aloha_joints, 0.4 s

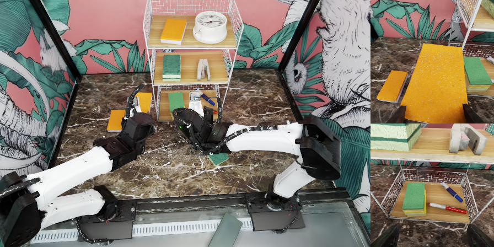R joints 63 88 56 -4 56 29, 299 -24 215, 94 2 -34, 3 -100 3, 79. L joints -44 58 33 -5 -45 -23, 291 176 205, 93 5 -37, 7 -100 2, 56. Camera -190 38 838, 57 -4 -82, -6 -100 0
[-0.770, 1.014, 0.567, -0.080, -0.778, -0.408, 0.60, 1.103, 1.531, 0.978, -0.074, 0.981, 0.508, 0.86]

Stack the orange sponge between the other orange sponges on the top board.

[-0.883, 1.012, 0.813, -0.384, -0.883, -0.477, 0.16, 1.161, 1.409, 0.761, -0.007, 1.014, 0.572, 0.87]
